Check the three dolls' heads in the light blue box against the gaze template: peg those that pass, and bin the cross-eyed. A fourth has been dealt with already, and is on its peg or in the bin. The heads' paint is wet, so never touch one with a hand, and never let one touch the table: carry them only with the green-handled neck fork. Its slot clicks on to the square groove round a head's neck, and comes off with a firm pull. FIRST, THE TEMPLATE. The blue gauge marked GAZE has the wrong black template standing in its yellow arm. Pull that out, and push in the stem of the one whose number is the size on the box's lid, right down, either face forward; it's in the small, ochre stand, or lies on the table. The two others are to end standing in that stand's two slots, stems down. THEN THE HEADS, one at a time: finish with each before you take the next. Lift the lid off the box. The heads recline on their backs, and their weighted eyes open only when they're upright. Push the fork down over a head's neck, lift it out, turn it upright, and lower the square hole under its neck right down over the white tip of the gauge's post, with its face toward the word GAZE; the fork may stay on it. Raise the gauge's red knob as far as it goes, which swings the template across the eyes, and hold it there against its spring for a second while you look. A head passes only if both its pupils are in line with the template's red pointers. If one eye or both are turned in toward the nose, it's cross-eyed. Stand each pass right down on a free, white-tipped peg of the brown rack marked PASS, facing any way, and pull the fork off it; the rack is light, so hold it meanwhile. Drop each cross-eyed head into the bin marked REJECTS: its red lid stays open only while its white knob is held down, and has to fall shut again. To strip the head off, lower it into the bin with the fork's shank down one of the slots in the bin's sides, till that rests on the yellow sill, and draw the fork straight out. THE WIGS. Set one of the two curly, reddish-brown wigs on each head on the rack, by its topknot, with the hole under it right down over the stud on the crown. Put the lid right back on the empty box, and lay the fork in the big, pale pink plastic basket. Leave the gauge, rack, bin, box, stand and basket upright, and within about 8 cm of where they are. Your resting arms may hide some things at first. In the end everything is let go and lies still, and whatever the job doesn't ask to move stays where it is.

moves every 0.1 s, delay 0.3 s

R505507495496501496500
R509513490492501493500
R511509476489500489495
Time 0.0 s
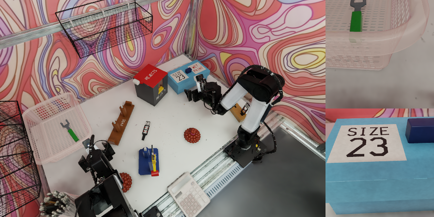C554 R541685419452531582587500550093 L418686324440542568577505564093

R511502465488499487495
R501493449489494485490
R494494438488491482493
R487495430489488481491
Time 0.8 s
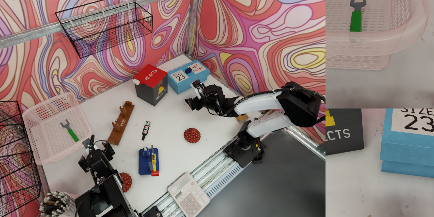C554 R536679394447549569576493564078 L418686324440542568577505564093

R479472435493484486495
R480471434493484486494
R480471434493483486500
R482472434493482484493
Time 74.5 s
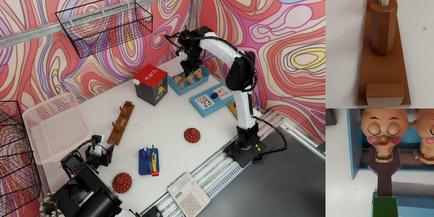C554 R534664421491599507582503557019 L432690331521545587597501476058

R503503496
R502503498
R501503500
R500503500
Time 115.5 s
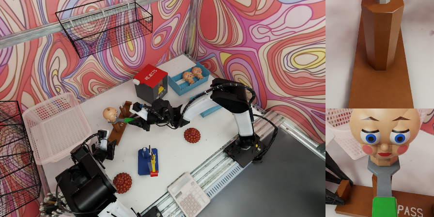C554 R458674354404528505505501600020 L435696340522545587597500476036

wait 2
R500498500
R500498499
R500497498
R500496498
R500497497
R500497497
R500496497
R500496498
R500496498
R500496498
R500496499
R500496500
R501496501
R501497501
hold
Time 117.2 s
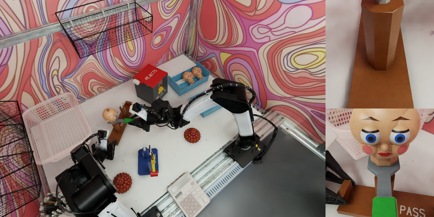C554 R458674353404528504505501600020 L435696340522545587597500476036

hold
R500503501
R500502501
R500502501
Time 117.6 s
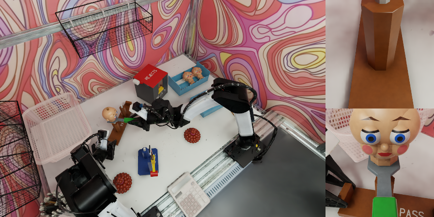C554 R458672353404527504505501600020 L435696340522545587597500476036

R500502500
R500502500
R500502500
R500502500
R500504500500500499490
R500506501
R500509501501500498490
R500513501501500497490
R500514501500500497490
R500515501500500496490
R500515501500500497490
R500515501500500497490
R500514501
R500514500
R500514501
R500514501
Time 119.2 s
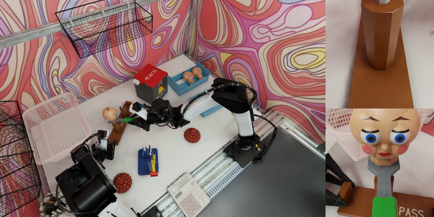C554 R458673354404527505505501600020 L435696340522545586597500476036

R500514501
R500511500
R500505500
hold
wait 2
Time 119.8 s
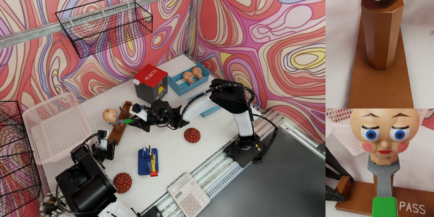C554 R458676354405530505505501600020 L435696340522545586597500476036

R500501499
R500503499
R500506500
R500508500500499499490
R501507500
R503506499
R508504498
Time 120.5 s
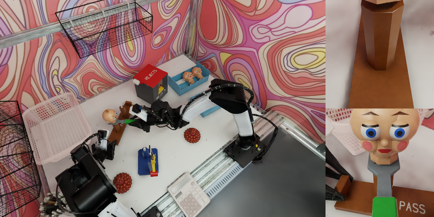C554 R458676354405529505505501600020 L435696340522545587597499476036

R512503497500499500490
R518502497
R522497497
R527495496
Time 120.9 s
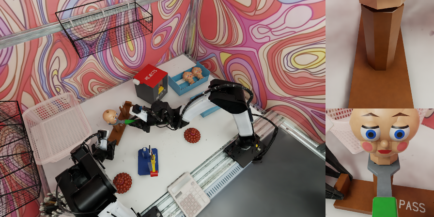C554 R458678354405530505505500600020 L435696339522545586597500475036

R529495496
R524496497499500498490
R519497498
R512496499
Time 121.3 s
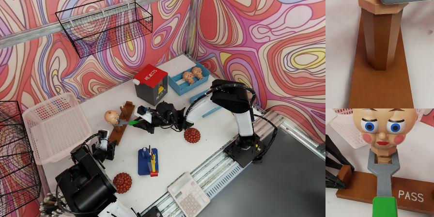C554 R464678353404529505505500600020 L435696339522545586597500475036

R509494500
R506491501
R505490501
R505490501
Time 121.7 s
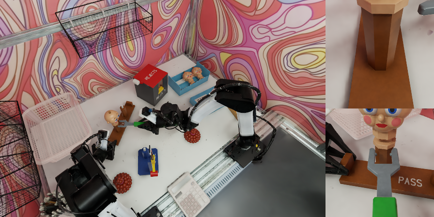C554 R468680352405531505505500600020 L435696339522545586597500475036

R505490500
R504491500
R503497499
R502503499
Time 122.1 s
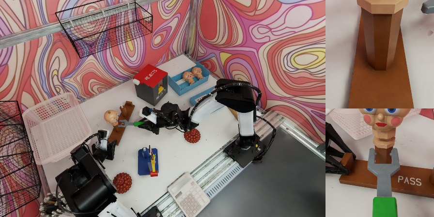C554 R469679353405530505506500600020 L435696339522545586597499475036

R502506499
R501505499
R500504500
R500503500
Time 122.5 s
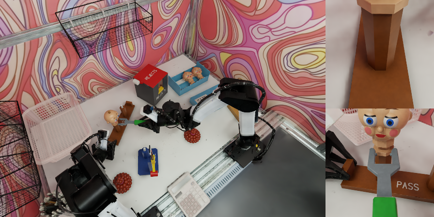C554 R469676353404529505505500600020 L435696339522545586597499475036

hold
hold
R506504500499500497490
R513506501498500494490
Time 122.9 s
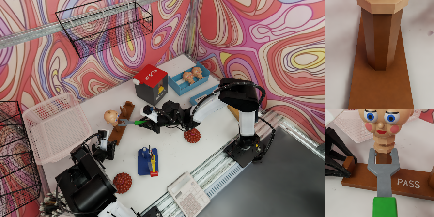C554 R470677353405530505505500600020 L435696339522545586597499475036

R531507504496501490490
R545503507495502488490
R561499511492503484490
R571500513491504481490
R579501514489505479490
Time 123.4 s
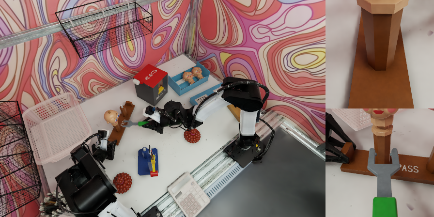C554 R476680354407538505506502600020 L435696339522545586597499475036

R585505514487505476490
R584505514486505475490
R583504513485505475490
R579501513485505475490
